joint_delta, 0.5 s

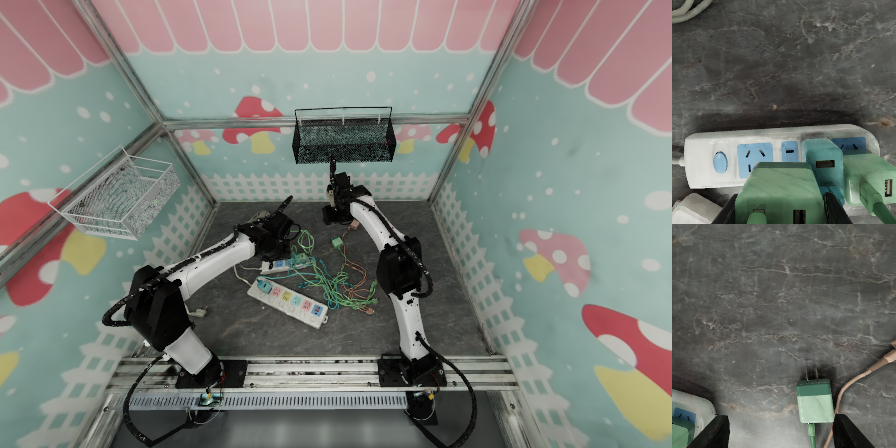R joints 23 130 127 -59 -10 7, 496 -61 150, 36 33 -87, 36 -91 -20, 58. L joints -31 102 80 -49 -12 -35, 361 132 109, 38 3 -93, 11 -99 1, 41. Camera -58 -76 795, 63 0 -77, -1 -100 0

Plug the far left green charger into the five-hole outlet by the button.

R511527453482579397500 L503481440523480470459
